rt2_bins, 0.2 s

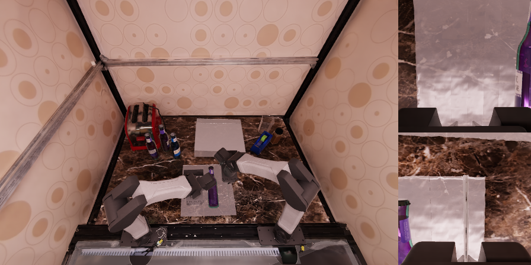R 240 -92 15, 25 1 -97, 2 -100 0, 3. L 136 78 19, 27 -1 -96, 3 -100 2, 21. Camera -125 62 876, 64 -1 -77, -1 -100 0

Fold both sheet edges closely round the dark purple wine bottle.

0 128 128 128 128 128 128 255 127 132 129 130 130 128 125
